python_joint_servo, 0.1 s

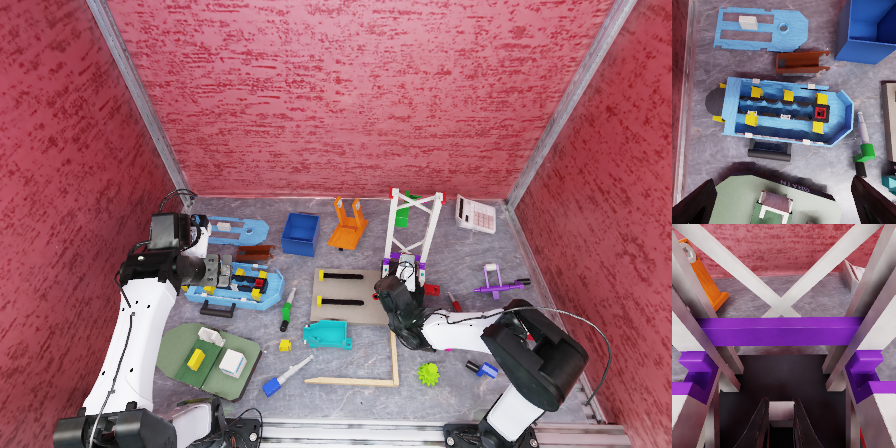R joints 42 97 39 20 46 27, 367 -138 98, 89 -17 -42, -16 -99 5, 16. L joints 8 69 69 -58 4 6, 298 334 229, 53 0 -85, 1 -100 0, 97. Camera -122 37 898, 65 1 -76, 2 -100 1
right.servo_j([0.733, 1.692, 0.677, 0.355, 0.799, 0.468])
right.gripper.move(0.016)
left.servo_j([0.134, 1.210, 1.196, -1.004, 0.069, 0.112])
left.gripper.move(0.097)

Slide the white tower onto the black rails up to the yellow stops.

right.servo_j([0.768, 1.681, 0.591, 0.494, 0.716, 0.423])
right.gripper.move(0.000)
